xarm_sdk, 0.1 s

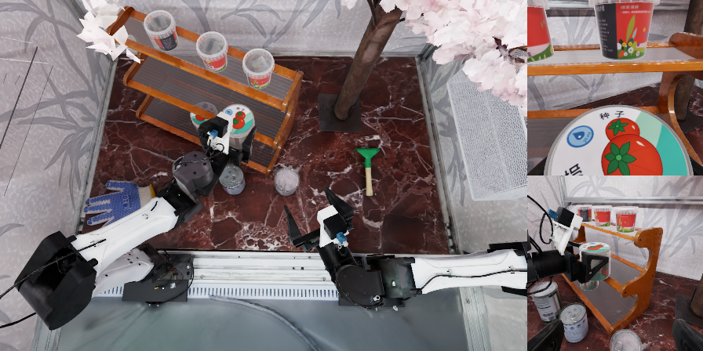R 139 -94 278, 90 42 -6, 42 -91 1, 92. L 342 69 237, 90 -42 -9, -42 -91 -2, 84. Camera 20 -3 855, 29 1 -96, 1 -100 0
right.set_servo_cartesian([139.1, -93.8, 278.1, 170.0, -86.6, 35.1])
right.set_gripper_position(842)
left.set_servo_cartesian([342.1, 68.9, 236.8, -166.7, -84.8, -38.1])
left.set_gripper_position(766)

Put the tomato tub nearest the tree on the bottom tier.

right.set_servo_cartesian([139.1, -93.8, 278.0, 169.5, -86.6, 35.5])
right.set_gripper_position(846)
left.set_servo_cartesian([312.5, 85.1, 227.2, -172.1, -82.9, -32.1])
left.set_gripper_position(391)
